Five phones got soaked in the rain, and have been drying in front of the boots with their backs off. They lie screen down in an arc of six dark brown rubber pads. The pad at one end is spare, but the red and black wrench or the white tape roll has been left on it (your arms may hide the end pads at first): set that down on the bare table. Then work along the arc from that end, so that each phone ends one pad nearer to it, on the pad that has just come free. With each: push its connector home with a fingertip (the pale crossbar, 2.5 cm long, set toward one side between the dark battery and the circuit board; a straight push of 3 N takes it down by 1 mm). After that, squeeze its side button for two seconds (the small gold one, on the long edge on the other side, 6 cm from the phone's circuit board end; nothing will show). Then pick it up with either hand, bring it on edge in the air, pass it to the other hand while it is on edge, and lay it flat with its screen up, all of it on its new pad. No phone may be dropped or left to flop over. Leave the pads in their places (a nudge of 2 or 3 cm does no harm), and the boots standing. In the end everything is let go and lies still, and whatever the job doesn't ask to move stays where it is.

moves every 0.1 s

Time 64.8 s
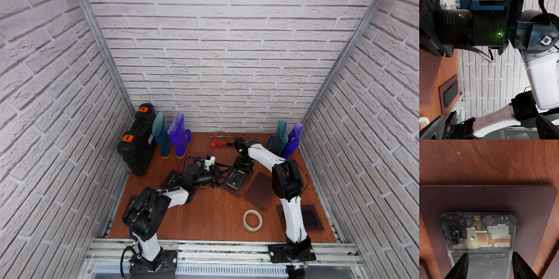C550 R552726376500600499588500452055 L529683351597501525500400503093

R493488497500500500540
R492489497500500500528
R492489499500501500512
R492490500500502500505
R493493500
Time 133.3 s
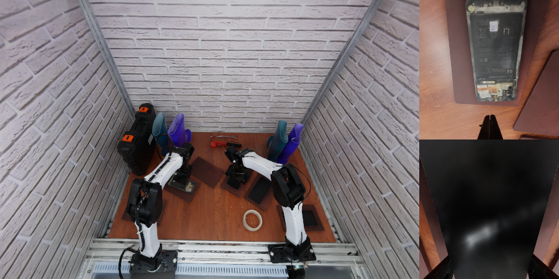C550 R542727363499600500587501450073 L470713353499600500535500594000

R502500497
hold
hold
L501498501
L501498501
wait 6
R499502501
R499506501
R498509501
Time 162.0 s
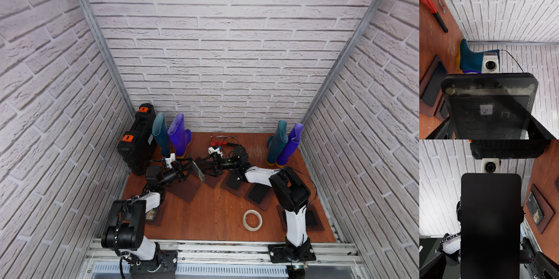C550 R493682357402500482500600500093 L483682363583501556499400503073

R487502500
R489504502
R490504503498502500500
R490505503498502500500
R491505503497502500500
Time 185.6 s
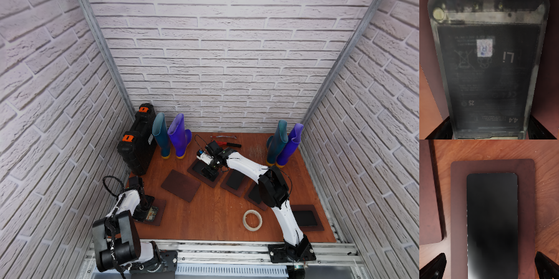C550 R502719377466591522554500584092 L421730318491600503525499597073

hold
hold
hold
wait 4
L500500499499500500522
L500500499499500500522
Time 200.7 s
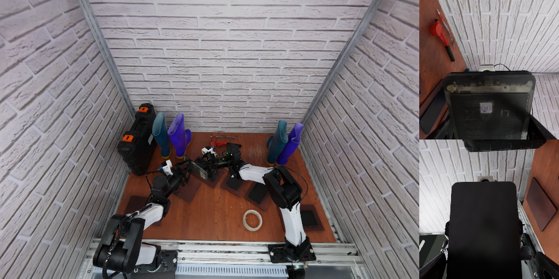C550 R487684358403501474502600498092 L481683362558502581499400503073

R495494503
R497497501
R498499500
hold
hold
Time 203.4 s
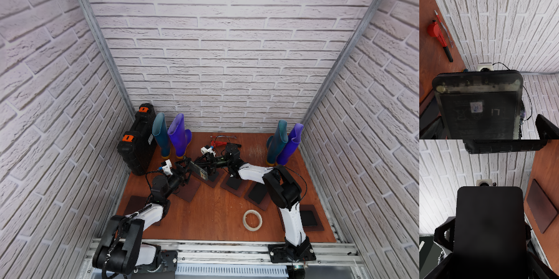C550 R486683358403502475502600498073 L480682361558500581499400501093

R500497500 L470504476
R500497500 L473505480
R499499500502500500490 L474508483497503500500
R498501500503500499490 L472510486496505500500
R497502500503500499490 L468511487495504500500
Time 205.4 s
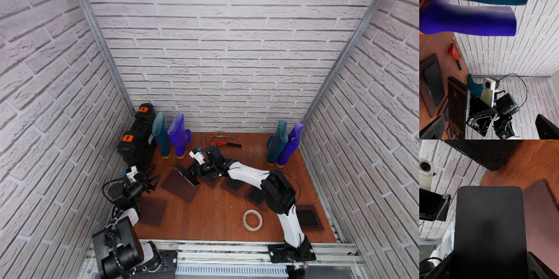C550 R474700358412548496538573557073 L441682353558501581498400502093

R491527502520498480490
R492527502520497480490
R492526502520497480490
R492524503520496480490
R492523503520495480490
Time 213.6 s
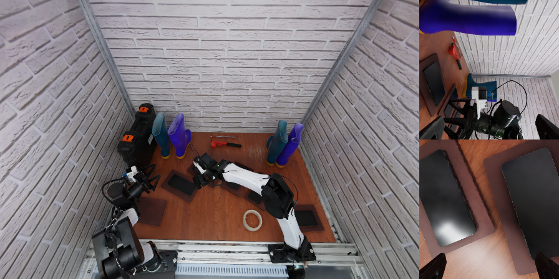C550 R494715359464590525576512564092 L441682353558501581498400503093

R546500509489527495500
R545499509489527495500
R545499507489527495500
R546499507489527495500
R546498507489527495500
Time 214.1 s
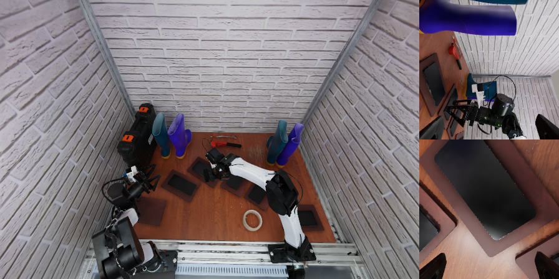C550 R511717364477595521594516531092 L441682353558501581498400503093

R546497507490527495500
R545497506490526494500
R544495506490526494500
R542494507490526495500
R542494509491527495500
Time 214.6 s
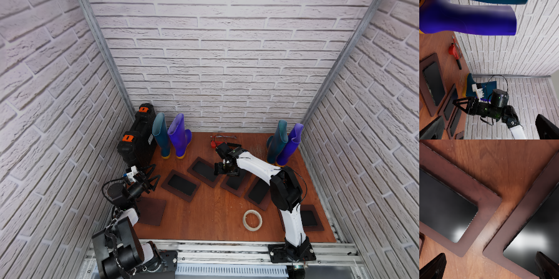C550 R526718368487598514599514498092 L441682353558501581498400503093

R542497508490527494500
R541500506489525494500
R537503504489523494500
R531508501490519494500
R526511498490516493500
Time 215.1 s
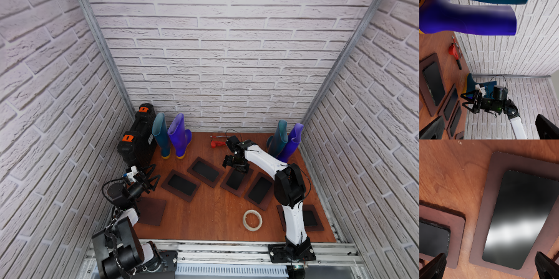C550 R538715374491599510595511471092 L441682353558501581498400503093

R522510496490513494500
R519508498492511494500
R517507498493510495500
R516506498493509495500
R515506497493507495500
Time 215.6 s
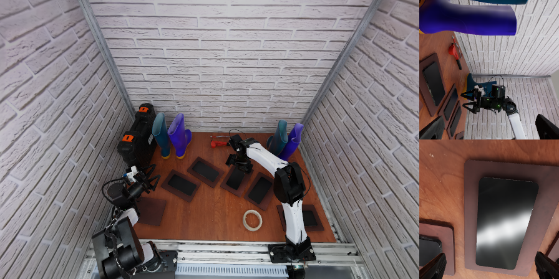C550 R544716375495600505590507458092 L441682353558501581498400503093

R514507497493506495500
R514507496493506495500
R513507496494506496500
R511507496494505496500
R508506496495504496500
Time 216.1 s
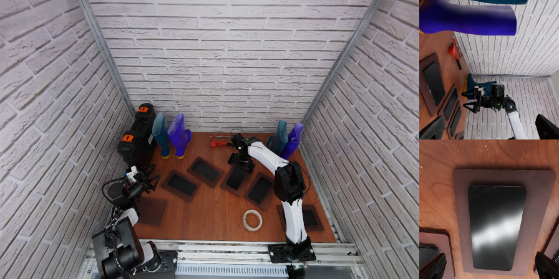C550 R547717375496600503588505453092 L441682353558501581498400503093

R506506495495502496500
R505506495495502496500
R505506495496501496500
R505506495496501496500
R505506495496501497500
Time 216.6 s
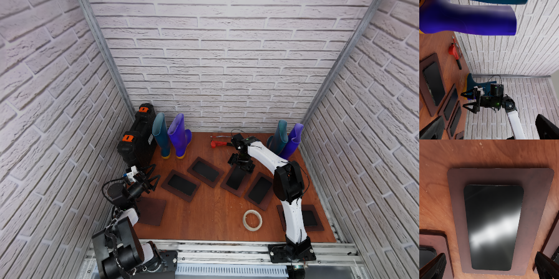C550 R547718375497600501587503452092 L441682353558501581498400503093

R504503497497501497500
R503501499
R502499500
hold
hold
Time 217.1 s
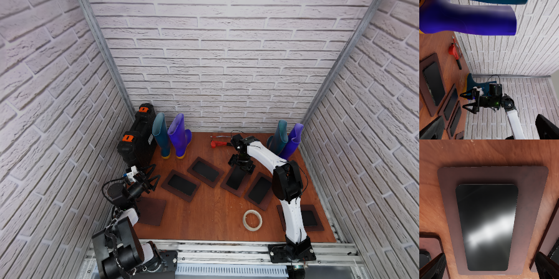C550 R548718374500600498587499451092 L441682353558501581498400503093

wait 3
R499507502
R499514504
R499521504
R500525504
R501526502
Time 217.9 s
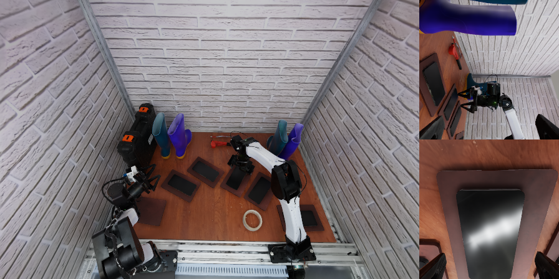C550 R548722375500600499587500451092 L441682353558501581498400503093

R501523501
R501519501
R501517501
R501517500
R501518500
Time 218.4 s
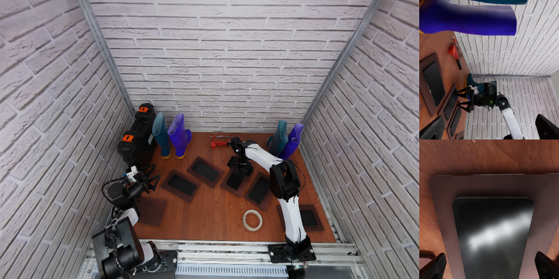C550 R548726376499600500587500451092 L441682353558501581498400503093

R502518499
R502515499
R502511498
R502509498
R502508498
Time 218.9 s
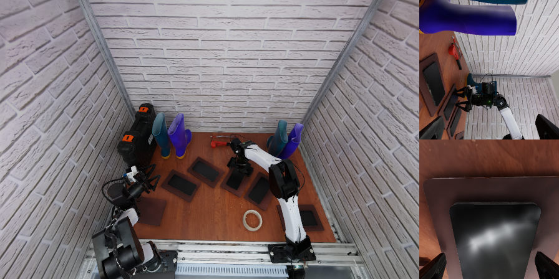C550 R547729376499600500587501451092 L441682353558501581498400503093

R502508497
R502508497
R502507497
R501505498
R500502499
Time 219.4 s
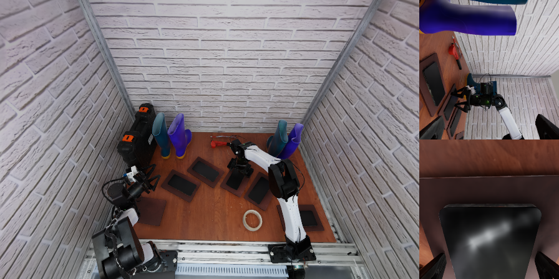C550 R548730376500600499587499450092 L441682353558501581498400503093

hold
hold
hold
hold
R500500500500500500467
R500500500500500500467
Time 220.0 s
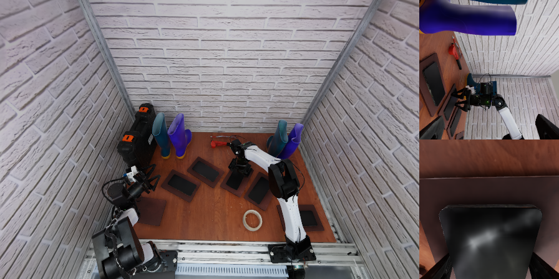C550 R548731376500600499587500450076 L441682353558501581498400503093

R500500500500500500482
R500500500500500500487
R500500500500500500487
R500500500500500500487
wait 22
R500500500500500500521
R500500500500500500521
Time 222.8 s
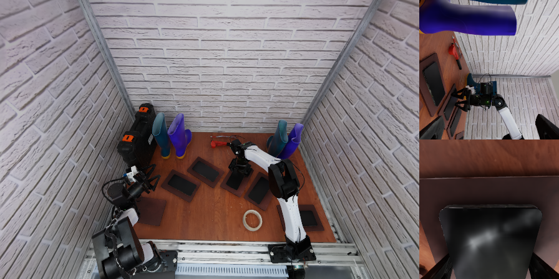C550 R548731376500600499587500450085 L441682353558501581498400503093

R500500500500500500516
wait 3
R500492500
R500484500
R497484495
R493485492
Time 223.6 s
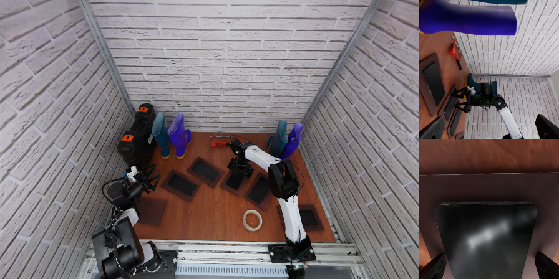C550 R548730375501600497587498450092 L441682353558501581498400503093

R489486487
R487486481
R483484477503500502500
R481484476502500502500
R484485484503501503500
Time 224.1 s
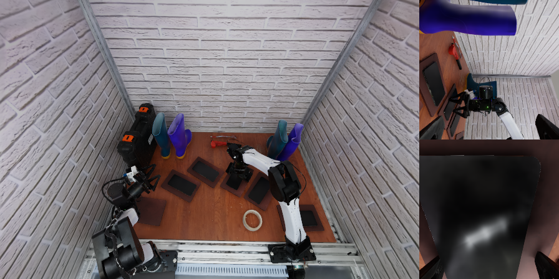C550 R545730367502600496587496451092 L441682353558501581498400503093

R486485490503501503500
R488485491503502503500
R488485492503501503500
R489488493503500503500
R491491496502500503500
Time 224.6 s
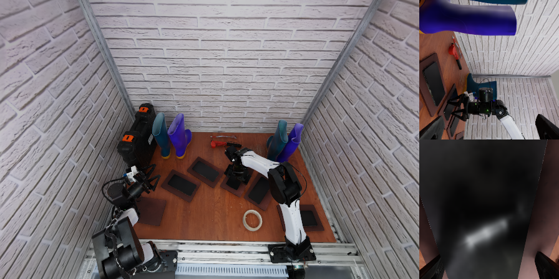C550 R544731365502600497587497450092 L441682353558501581498400503093

R492493498502500503500
R492495498502500503500
R492498497502500503500
R492500498502500503500
R492499498501500503500
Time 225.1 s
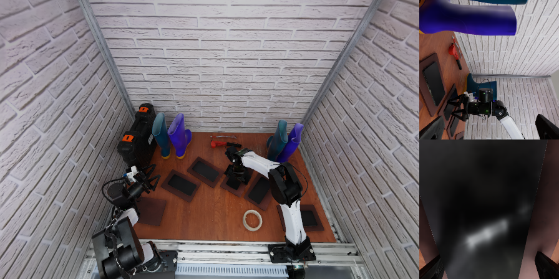C550 R544731365502600498587498450092 L441682353558501581498400503093

R492499498
R492499497
R492499498
R492499498
R493499498
R494499498
R494499498
R494499499
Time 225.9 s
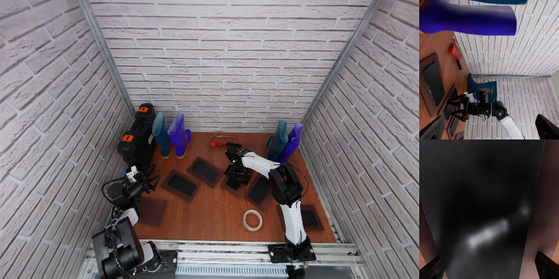C550 R544731364501600499586498449092 L441682353558501581498400503093

R495499499
R495499498
R495499498
R496499498
R496499498
R496499498
R496499498
R496499498
R496499498
R496499498
R496499498
R496499498500499501467
R496499498500499501467
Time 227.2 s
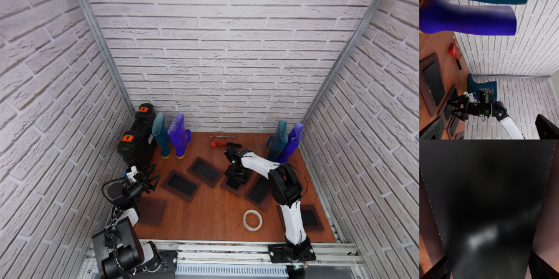C550 R542731364500600500587500450076 L441682353558501581498400503093

R500499497499499500482
R503499500499501500487
R503498500499502500487
R503498500499502500487
R502491500
R502484499
R496472498501501507490
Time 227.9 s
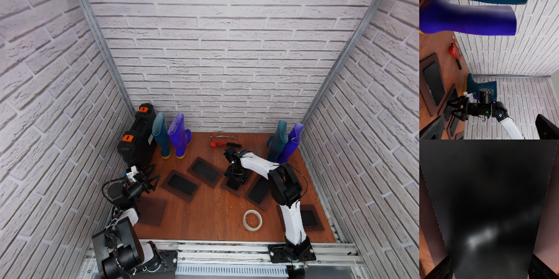C550 R541731364499600499587500451073 L441682353558501581498400503093

R491461497504501513490
R487455497508500519490
R486454502512500522490
R484458507514500523490
R482463512515500524490
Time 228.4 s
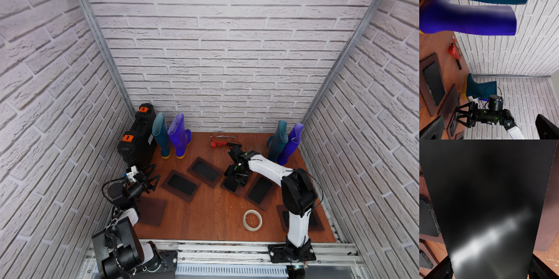C550 R535719356473596499585523452073 L441682353558501581498400503093

R481466513515500524490
R480465515516500525490
R479462517517500526490
R479460518517500527490
R478459519517499528490
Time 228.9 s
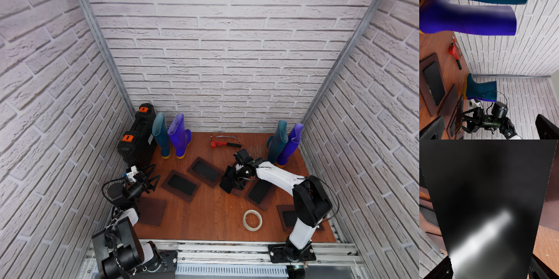C550 R528713352449586503577547457073 L441682353558501581498400503093

R478458520517499529490
R477457519518498529490
R477456519518498529490
R476453519519497530490 L508500501500502500500
R475451519520496530490 L515501501500503499500
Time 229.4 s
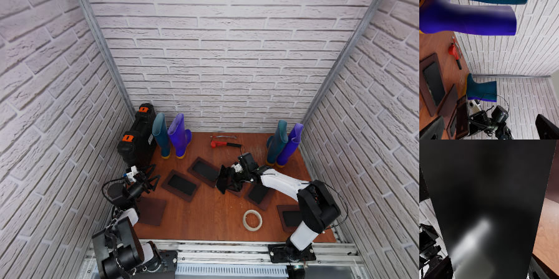C550 R519707349423563504558573465073 L441682353559501581498400503093

R477451519520496528490 L529501501500506499500
R479450519519497527490 L541501501500508499500
R482452519519497524490 L543503501500508500500
R484453518518498523490 L543503500500507500500
R485456516518497522490 L542503501500506500500
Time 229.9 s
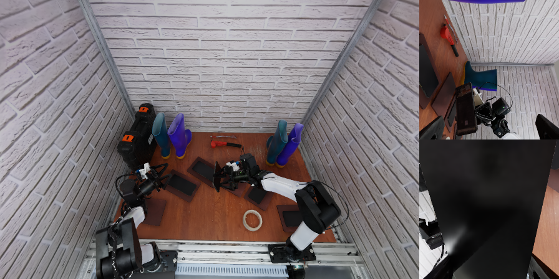C550 R513699349409541502539588474073 L457682354568500573498400502093

R484459515517497521490 L544504501500506500500
R488466515516499517490 L530503501500504500500
R488469514515499516490 L529504502499503500500
R488471512515498516490 L533505503499504500500
R486470512515498517490 L541505503499506500500
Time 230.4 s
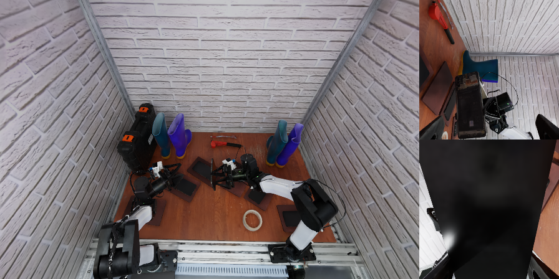C550 R508693348403525498525595482073 L472682354575501566498400503093

R489473513514499515490 L531505504499505500500
R491472512514500514490 L525501506501503500500
R493472513514501514490 L523499507502502500500
R493473513514501513490 L526498506502503500500
R494476512513501512490 L525499505501504500500
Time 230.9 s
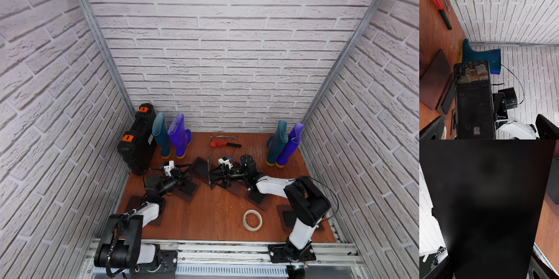C550 R504690347401513492514598487073 L484683354580501560499400504093

R495477512512502511490 L519499505
R496477513512503510490 L515499505501502500500
R497478514512504509490 L513500503
R497479515511504509490 L512500504
R497480515511505509490 L512500503501502500500
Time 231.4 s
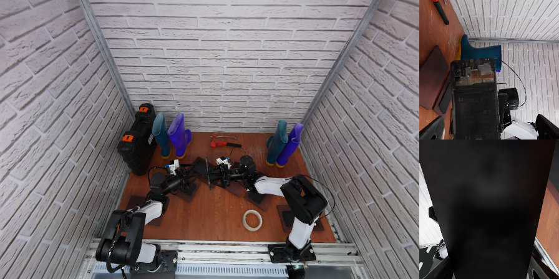C550 R503688346401508489509599490073 L489683355581502558499400504093

R497480515511505508490 L512500503
R497479515511505508490 L512500503
R498480516511505508490 L509500502
R499481517510506507490 L506500503
R499482517510506506490 L504500503
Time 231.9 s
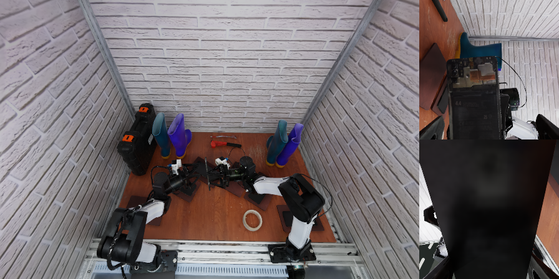C550 R502688346401506487507599490073 L492684355582502557499400504093

R500481517510507506490 L504499503
R500481517510507506490 L504499502
R500482517510506506490 L504500502
R500484515508506505490 L503500501
R500488511506504504490 L502500501
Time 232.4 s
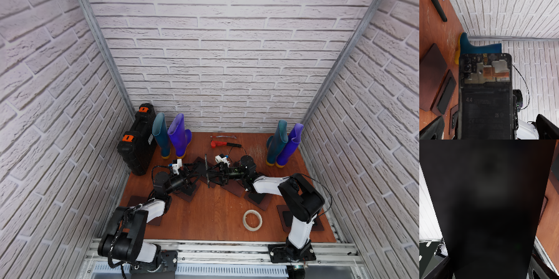C550 R501684348401502490503600497073 L492684355582501557499400504093

R500494507503503502490
R501498504
R501501502
hold
hold
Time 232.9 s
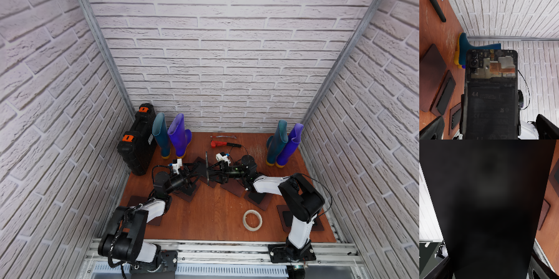C550 R501683349400501492501600499073 L493683356582501557499400503093

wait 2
L503500500500501500500
L505500501
L511499503502501500500
L514498504
L513498504
L510497505
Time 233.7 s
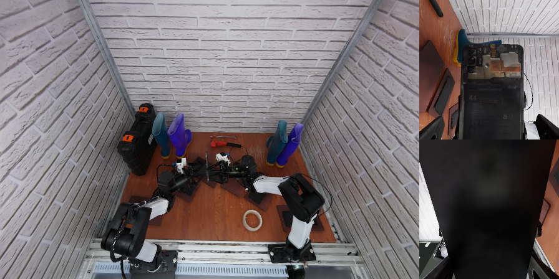C550 R501683349400501492501600499073 L498683356584501555499400503093

L507497507
L507498507
L507499506502499500500
L507500506
L506500506
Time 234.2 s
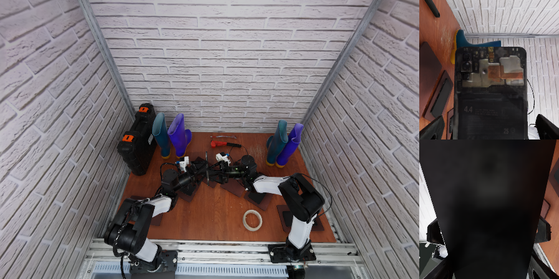C550 R501683349400501492501600499073 L501683359583500555499400502093

L504499505
L502498502
L500498501
hold
hold
